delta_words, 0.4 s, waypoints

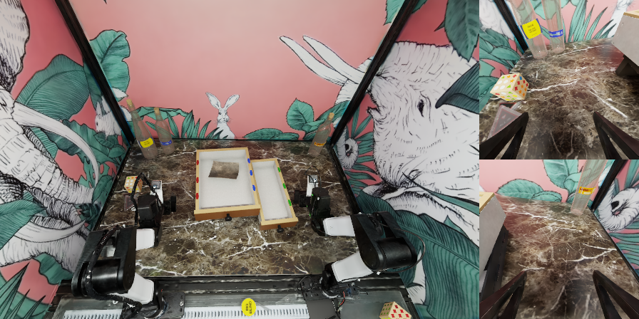R 348 803 504, 11 45 89, 99 -13 -5, 94. L -299 796 454, -15 43 89, 99 13 11, 94. Camera 869, 4 77 64, 100 -5 0

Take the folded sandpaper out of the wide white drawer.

L right 25 up 29 away 1 tipnear 1 ccw 3 tipright 3 close 5
